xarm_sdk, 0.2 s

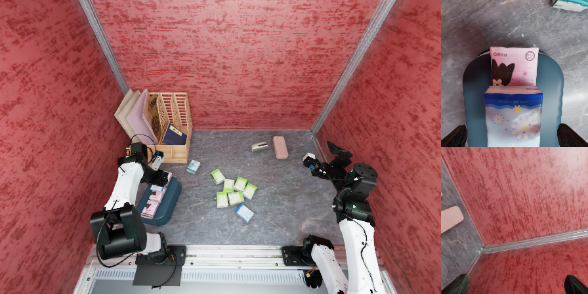R 300 -332 340, 99 6 -11, 13 -29 95, 82. L 284 352 139, 26 -6 -96, -23 -97 0, 78. Camera -120 59 879, 63 0 -77, 1 -100 0
right.set_servo_cartesian([300.4, -331.8, 340.2, 96.8, -17.1, 91.5])
right.set_gripper_position(778)
left.set_servo_cartesian([284.3, 352.4, 139.5, 179.8, -15.7, -12.9])
left.set_gripper_position(739)

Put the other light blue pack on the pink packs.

right.set_servo_cartesian([300.4, -331.7, 340.1, 96.9, -17.2, 91.5])
left.set_servo_cartesian([274.1, 326.2, 172.4, 180.1, -14.8, -14.6])
left.set_gripper_position(850)
